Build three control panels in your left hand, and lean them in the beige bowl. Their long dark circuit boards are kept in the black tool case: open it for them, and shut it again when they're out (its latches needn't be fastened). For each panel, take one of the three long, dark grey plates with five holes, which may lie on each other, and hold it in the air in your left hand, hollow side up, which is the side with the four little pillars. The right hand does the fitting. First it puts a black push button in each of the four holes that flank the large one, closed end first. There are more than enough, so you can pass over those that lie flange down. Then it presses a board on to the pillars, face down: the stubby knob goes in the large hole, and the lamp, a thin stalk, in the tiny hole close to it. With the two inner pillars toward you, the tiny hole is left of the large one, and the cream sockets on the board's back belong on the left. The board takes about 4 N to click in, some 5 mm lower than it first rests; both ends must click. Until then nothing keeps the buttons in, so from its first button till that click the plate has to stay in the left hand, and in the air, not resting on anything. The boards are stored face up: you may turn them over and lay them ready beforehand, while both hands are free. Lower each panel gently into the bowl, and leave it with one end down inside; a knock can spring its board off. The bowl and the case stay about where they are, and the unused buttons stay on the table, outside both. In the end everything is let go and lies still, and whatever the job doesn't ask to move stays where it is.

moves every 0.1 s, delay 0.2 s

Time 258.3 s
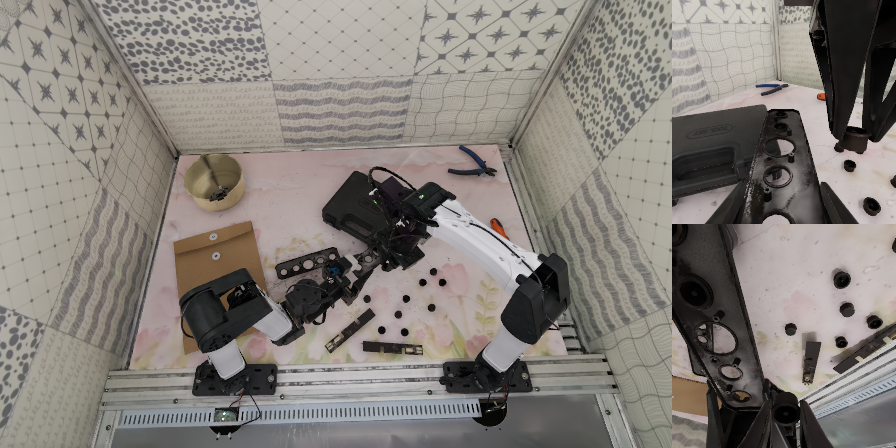C559 R524704339478597488559503419020 L514711344577506563563505423049

R500511506501502501500 L507502490500504501490
R500505506 L503502497
R500502506 L502502498
R498500506502502501500 L502502498
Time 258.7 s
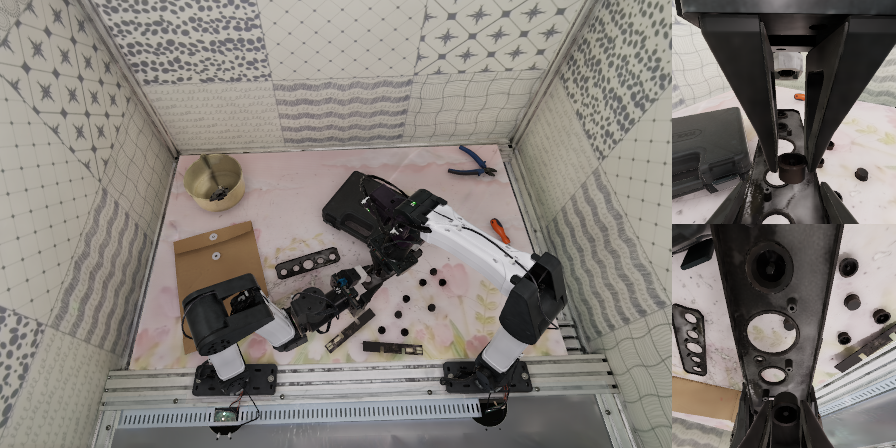C559 R522707338477596487559503420020 L518711337582506557557505418049

R498499505502502501500 L502502498
R498499505 L502502498
R498499505 L502502498
R498499504 L502501498
R499499503 L501501499
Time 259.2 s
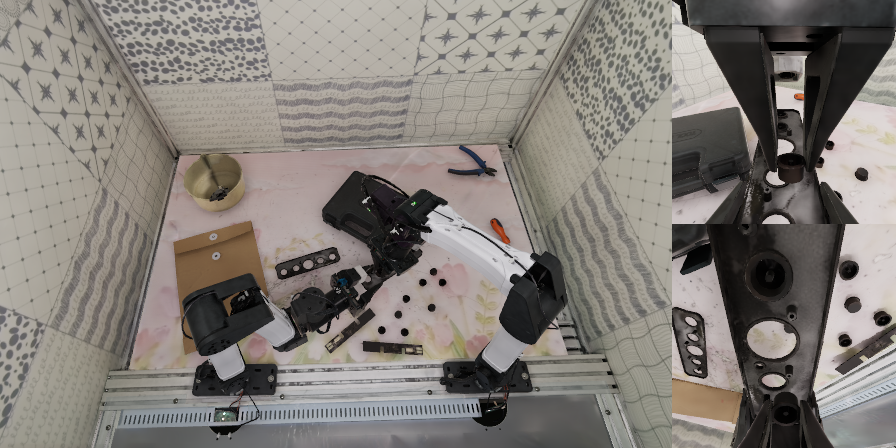C559 R522708338477596487559503419020 L518711337582507557557505418049

R500499502
hold
hold
hold
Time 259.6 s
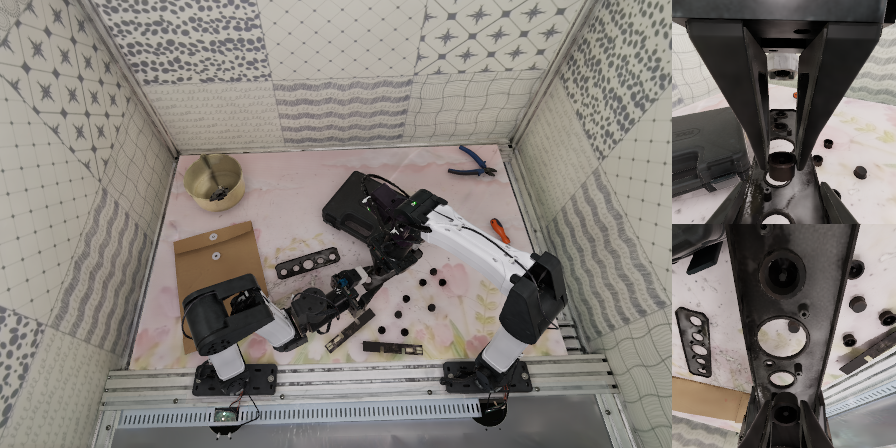C559 R522708339476596488558505419020 L519712337582507557557505418049

hold
R500503502
R500506503500500498500
R500508503
R501509503499500497500
R501508502
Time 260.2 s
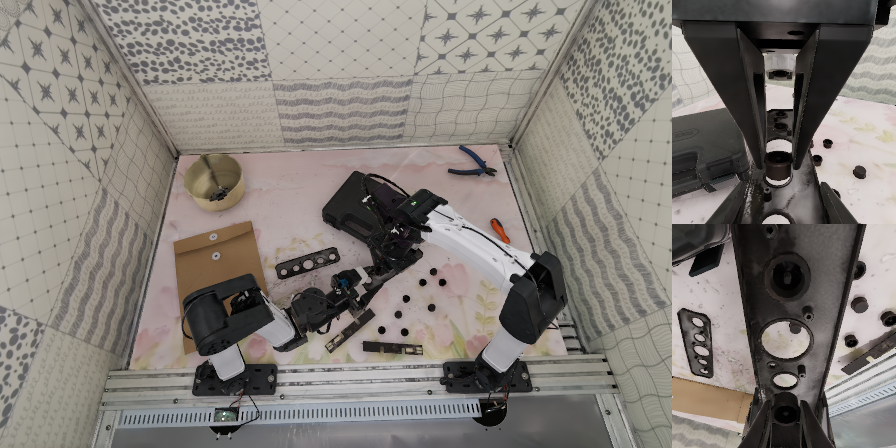C559 R522708340476596488558505418020 L519712337582507557556505418049

R501506501
R501504501
R501504501
R501504500
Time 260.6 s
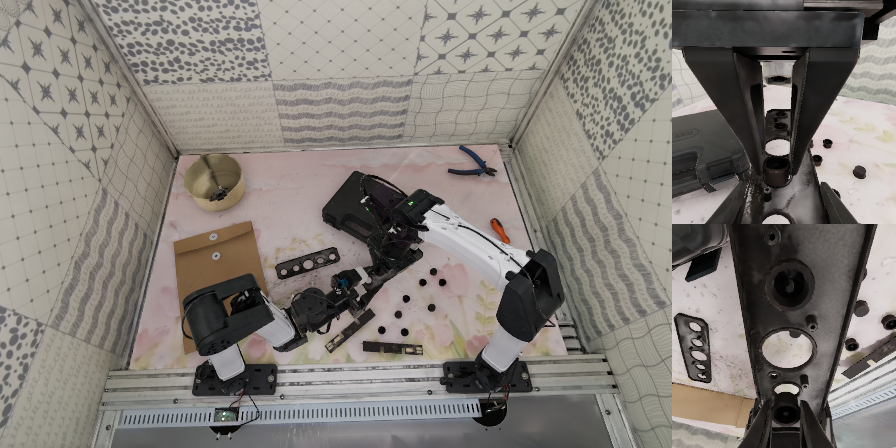C559 R522710340477597488558503418020 L519712337582507557556505418049

R501504500500499498500
R502503501500499497500
R503502502501500497500
R504501503502500497500
R504499504503500497500 L501497500
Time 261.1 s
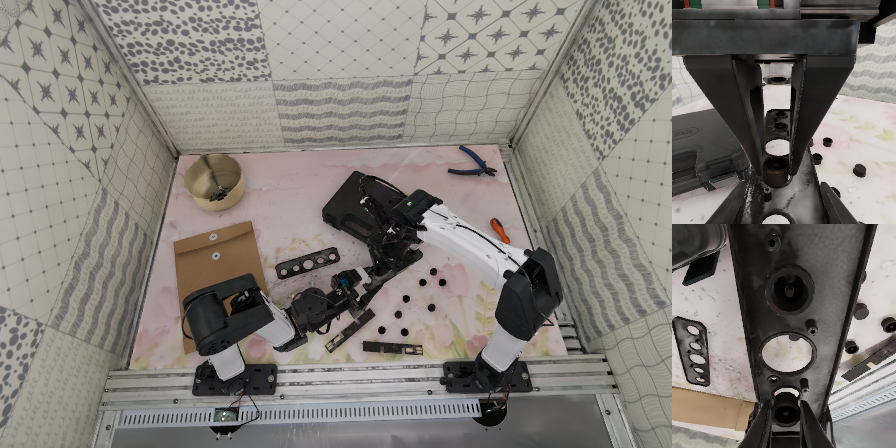C559 R522711340478597488558502418020 L519712337582508556556505417049

R503499503502499498500 L501497500
R502499502 L500497501
R501499502 L500497501
R501499502 L500497501
R501499502 L501497500
R501499502 L501497500
R500499502 L500497500
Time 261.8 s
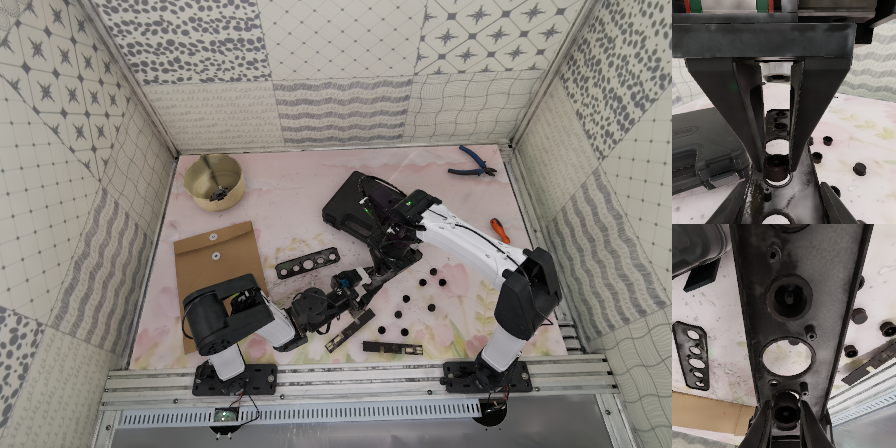C559 R523711341480597489557502418020 L519712337582508556556505417049

R500498502 L500496501
R500499502 L500496500
R500499502 L500497500
L500497500
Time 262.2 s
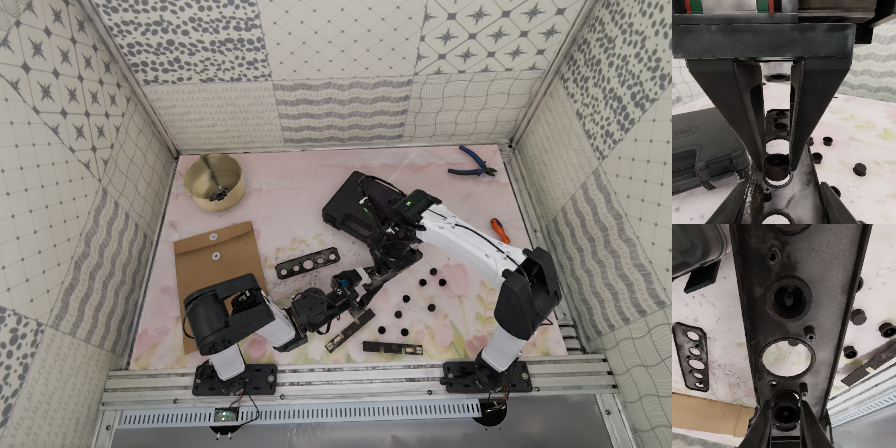C559 R523711341481597489558502418020 L519712337582508556556505417049

L500498501
L500498500
L500498500
L500498500
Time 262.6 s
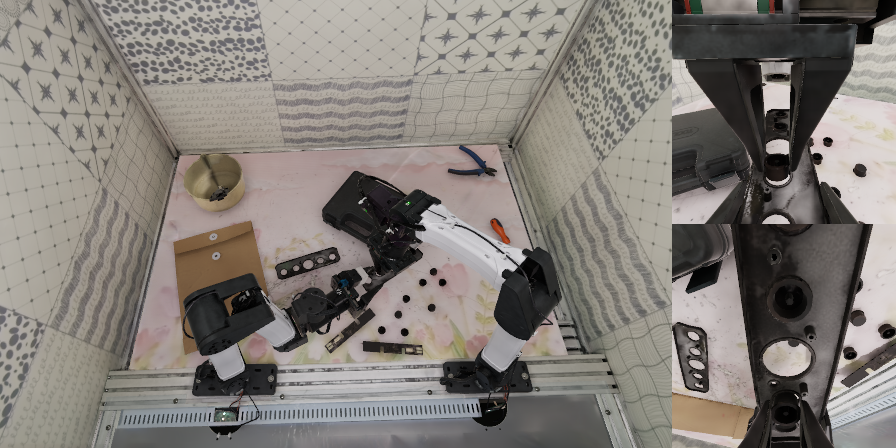C559 R523711341482598489558502419020 L519712337582508557556505418049

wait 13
R499501499499500501500
R499502499498500501500
R498503499
R498504498497500501500
R498504498497500501500
R498504498497500501500
R499502498
hold
hold
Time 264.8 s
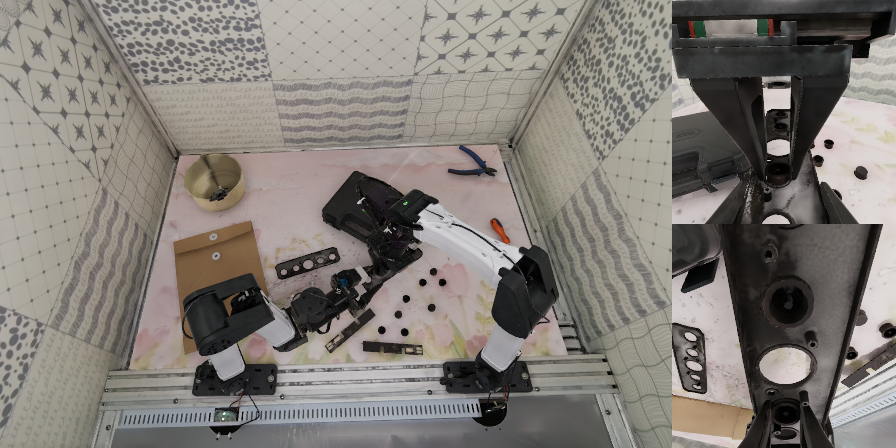C559 R522712341482598488558501419020 L519711337582507557557505418049

hold
hold
hold
hold
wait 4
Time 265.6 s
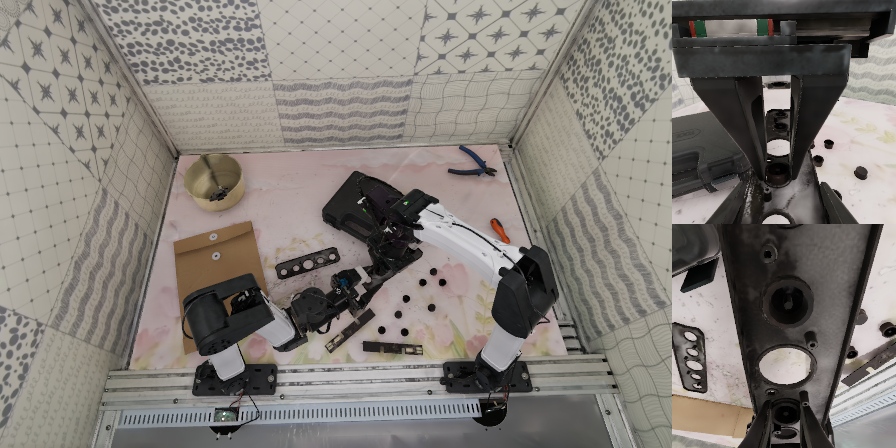C559 R522712341481597487558501418020 L519711337582507557557505418049

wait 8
R501500499
hold
R501499499500500500514
R500499500500500500508
hold
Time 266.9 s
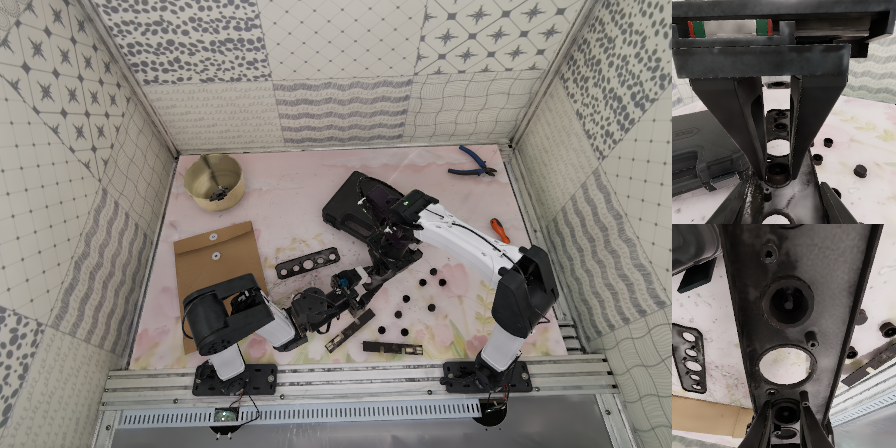C559 R523712340481597487558500418022 L519712337582508557556505418049

R499498502
R499498501
R499498501
R499498501
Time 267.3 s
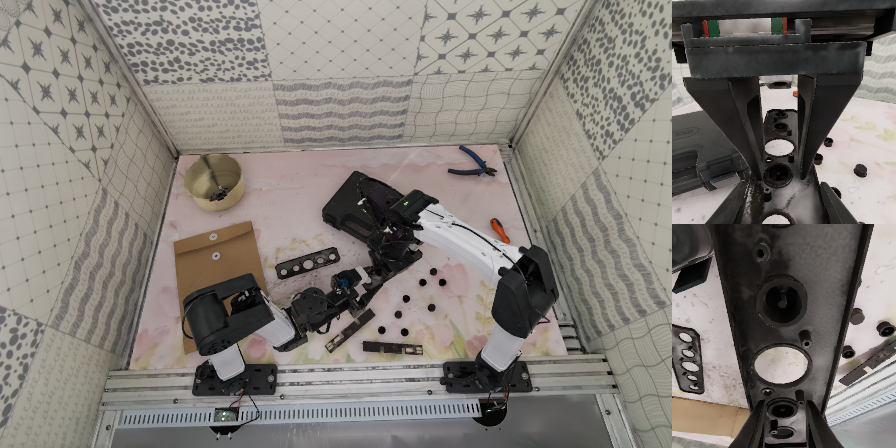C559 R523712340481597486558499418028 L519712337582508557556505418049

R500498501
R500498501
R502483499504500504500
R504468496508500507500
R507462496507498506500 L498499505500498499490
R510461496504497505500 L495504509499496501490
R525477493499497502500 L488509518498493503490
R539492488495498500500 L483512525497491504490
R541517487496499501508 L481514526497490505490
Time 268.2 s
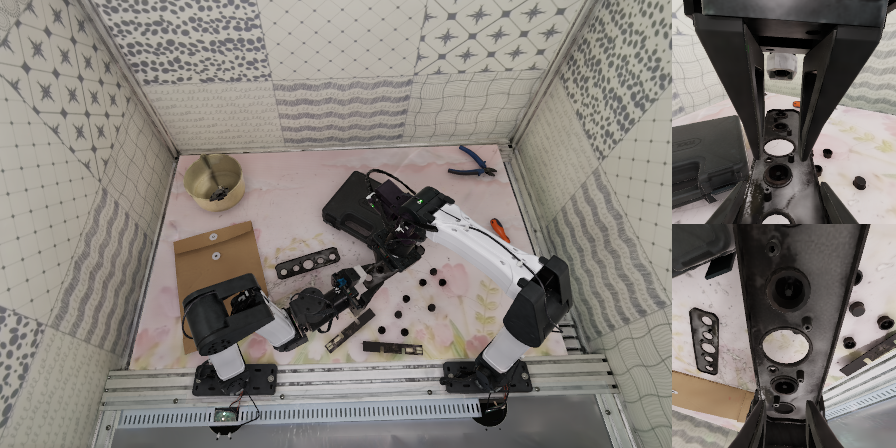C559 R524704341476597492559508420028 L519708337582502557557505418049

R535536489499499503508 L484514522496492505490
R520552493502498505500 L490514513496495505490
R508559501505499507500 L493514508496496505490
R502556504505499507500 L496514505496498505490
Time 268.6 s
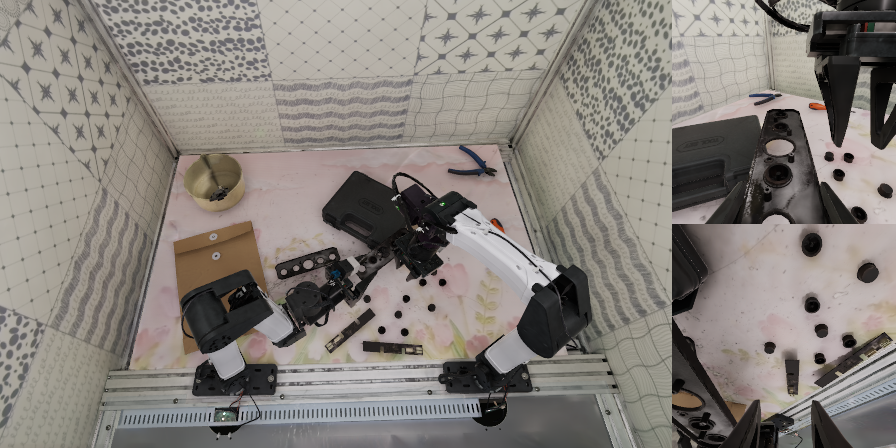C559 R538711337477596486557502418035 L515708344578501563563505422049

R501551503505500506500 L496514504496498505490
R501536501502500504500 L496514504496498505490
R503528496499500501500 L496514504496498505490
R501515498 L497514503496498505490
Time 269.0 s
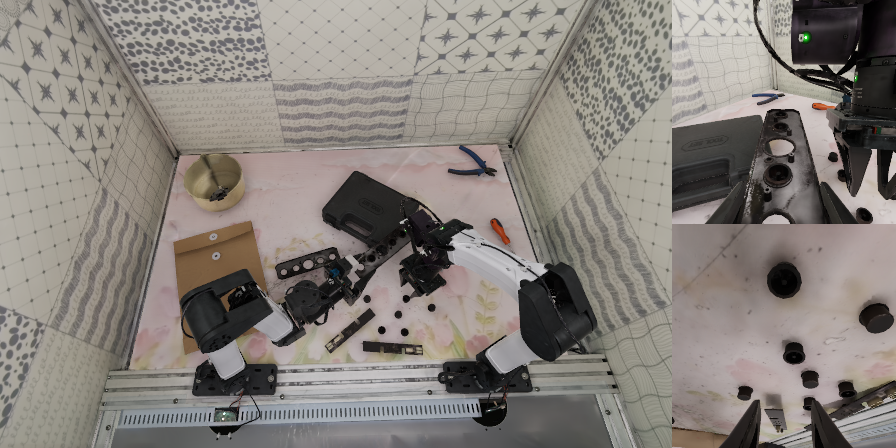C559 R542732333475596486557503418035 L514708344577501564563505423049

R500508498 L498513502497498505490
R500502499 L498510501498499503490
R500502498 L499506501
R501502497 L499503501
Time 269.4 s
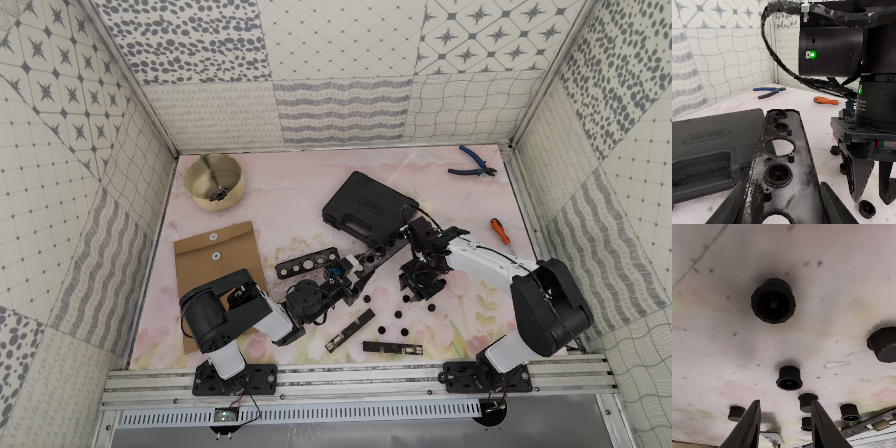C559 R542735333475596486558503418035 L514710345577505564564505423049

R501502497 L499503501
R501502497 L499503500
R501501498 L499503500
R501501498 L499503500
L499503500
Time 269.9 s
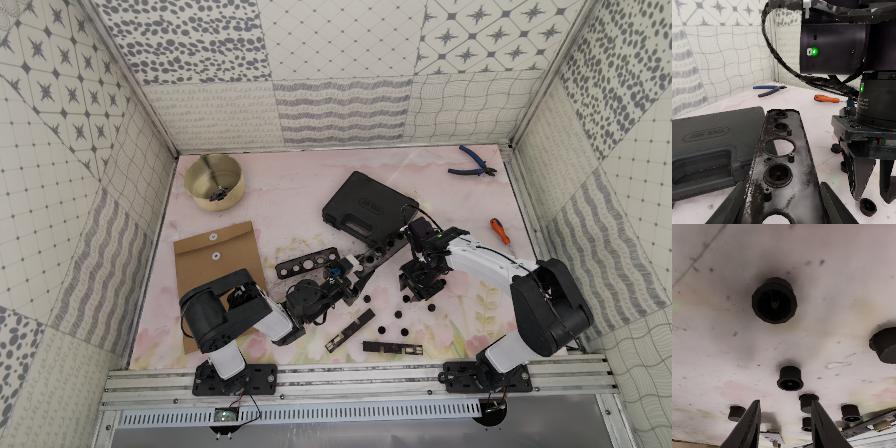C559 R542736333474596486558503418035 L514711345577506564564505423049

L499502500
hold
hold
hold
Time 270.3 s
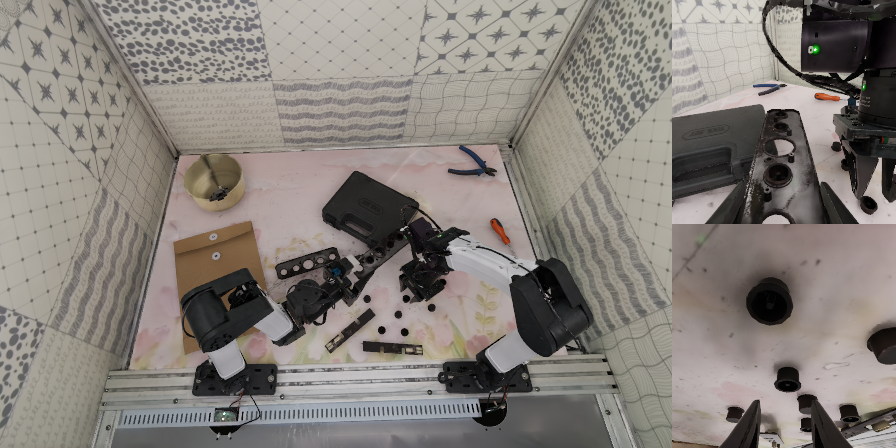C559 R542736333474596485557502418035 L513711345576507564564505423049

R501504501
R501509502498500499500
R501514502497500498500
R500516502496500498500
R498510502
R498505502
R498501503
